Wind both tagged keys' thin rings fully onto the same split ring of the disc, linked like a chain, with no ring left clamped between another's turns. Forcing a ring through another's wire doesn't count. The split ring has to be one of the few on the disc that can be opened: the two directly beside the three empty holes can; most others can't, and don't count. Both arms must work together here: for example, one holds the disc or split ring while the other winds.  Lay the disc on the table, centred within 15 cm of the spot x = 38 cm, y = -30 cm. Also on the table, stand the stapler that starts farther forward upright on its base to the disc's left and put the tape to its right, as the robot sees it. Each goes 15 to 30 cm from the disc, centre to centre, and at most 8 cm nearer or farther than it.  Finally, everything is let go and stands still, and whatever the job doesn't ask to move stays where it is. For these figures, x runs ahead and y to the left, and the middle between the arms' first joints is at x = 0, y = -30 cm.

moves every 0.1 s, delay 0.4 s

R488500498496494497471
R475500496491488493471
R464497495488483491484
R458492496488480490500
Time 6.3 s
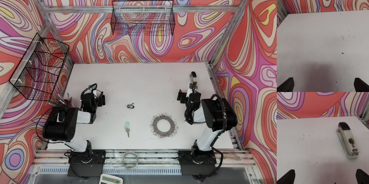C556 R577716399509531595600500491089 L423719393488545588599509509089

R459495495487479489500
R459502492485479488500
R460505489484478488500
R459503489484478488500
R459501489485477489500
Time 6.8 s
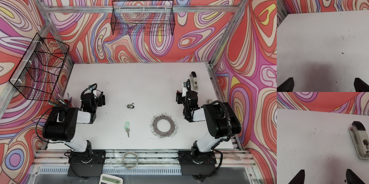C556 R568715398498540591599492506060 L423719393488545588599509509089

R459499488486477489500
R460499487486476490500
R460500486486476490500
R459501486486476491500
R459505485485475490500
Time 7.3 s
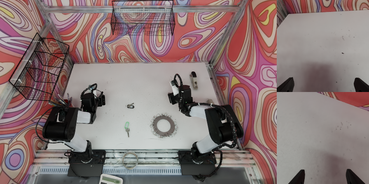C556 R552716396481558579592482535060 L423719393488545588599509509089

R459508483484475490500
R460507482484475491500
R460506481485475492500
R460506481485474492500
R460505480484474493500
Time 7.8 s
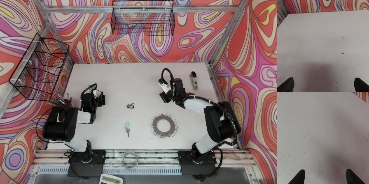C556 R536714395467571563576480562060 L423719393488545588599509509089

R460505479484474493500
R461504478484474494500
R461504476484473494500
R461505475483473495500
R462504473482473495500
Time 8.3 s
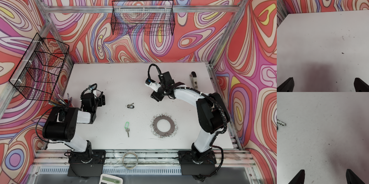C556 R520714393459582540552484584060 L423719393488545588599509509089

R462504472482473495500
R463504470481473495500
R465508468482475496500
R470512467482478496500
R477515466483481496500
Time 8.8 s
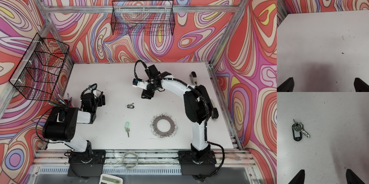C556 R502714392455588516523494597060 L423719393488545588599509509089

R488511471486487496500
R494511474488491497500
R497511477490494498500
R495512481492496499500
R493512482492496499500
